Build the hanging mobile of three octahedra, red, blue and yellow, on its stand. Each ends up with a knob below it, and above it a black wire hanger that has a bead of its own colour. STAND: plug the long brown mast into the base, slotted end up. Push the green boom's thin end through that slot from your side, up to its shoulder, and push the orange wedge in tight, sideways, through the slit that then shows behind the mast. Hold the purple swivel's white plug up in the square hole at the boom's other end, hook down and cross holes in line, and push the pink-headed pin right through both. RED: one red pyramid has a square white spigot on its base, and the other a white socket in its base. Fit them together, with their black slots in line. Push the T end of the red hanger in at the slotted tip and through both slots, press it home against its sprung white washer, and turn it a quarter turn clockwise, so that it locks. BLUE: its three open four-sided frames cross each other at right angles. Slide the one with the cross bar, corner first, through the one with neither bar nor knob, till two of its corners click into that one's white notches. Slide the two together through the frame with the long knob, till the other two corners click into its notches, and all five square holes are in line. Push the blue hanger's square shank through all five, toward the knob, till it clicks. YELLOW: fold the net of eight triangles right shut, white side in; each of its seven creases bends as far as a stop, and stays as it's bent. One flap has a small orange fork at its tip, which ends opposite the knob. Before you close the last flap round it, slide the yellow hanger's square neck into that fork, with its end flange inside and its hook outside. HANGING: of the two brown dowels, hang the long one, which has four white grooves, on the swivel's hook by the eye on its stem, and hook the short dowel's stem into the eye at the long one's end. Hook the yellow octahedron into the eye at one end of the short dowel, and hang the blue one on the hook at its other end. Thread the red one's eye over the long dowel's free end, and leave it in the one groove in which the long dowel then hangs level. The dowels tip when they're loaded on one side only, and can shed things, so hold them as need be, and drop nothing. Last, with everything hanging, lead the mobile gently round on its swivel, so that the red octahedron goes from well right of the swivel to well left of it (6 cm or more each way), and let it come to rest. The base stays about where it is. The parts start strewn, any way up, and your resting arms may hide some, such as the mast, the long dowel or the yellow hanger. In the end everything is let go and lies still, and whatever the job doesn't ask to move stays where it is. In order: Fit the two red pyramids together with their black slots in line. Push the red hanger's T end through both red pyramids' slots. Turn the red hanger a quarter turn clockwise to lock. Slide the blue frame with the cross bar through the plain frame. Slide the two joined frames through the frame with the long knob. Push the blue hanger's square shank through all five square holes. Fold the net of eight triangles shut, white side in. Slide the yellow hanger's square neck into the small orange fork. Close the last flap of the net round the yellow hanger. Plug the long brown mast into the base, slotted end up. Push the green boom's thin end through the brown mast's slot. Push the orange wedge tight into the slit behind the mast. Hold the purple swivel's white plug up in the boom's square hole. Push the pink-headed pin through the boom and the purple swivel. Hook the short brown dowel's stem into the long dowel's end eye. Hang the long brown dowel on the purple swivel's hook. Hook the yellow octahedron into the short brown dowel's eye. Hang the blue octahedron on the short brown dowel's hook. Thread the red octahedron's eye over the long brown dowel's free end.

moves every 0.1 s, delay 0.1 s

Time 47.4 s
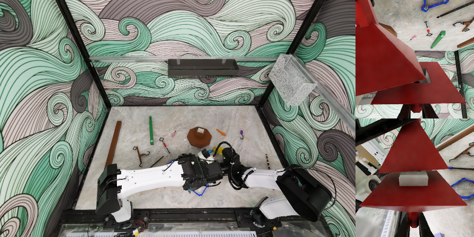C549 R514681324403517485497554584012 L504660339486557581401497484016

R492481508507501506490 L513472503509499482490
R494482509507501506490 L513473503509500482490
R494482509507501506490 L513473503509500483490
R494482509507501506490 L513473503509501483490
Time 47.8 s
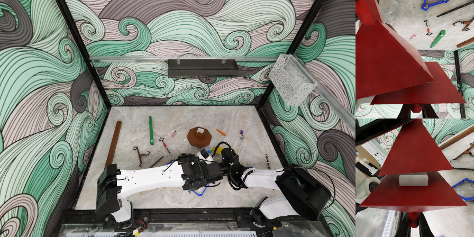C549 R514681324403517485497554584012 L504659339485556582401498484016

R494483509507501506490 L513473503509501483490
R495485507507501505490 L513476502507501483490
R497490505505501504490 L512483502505500487490
R499496502 L509490502503500491490
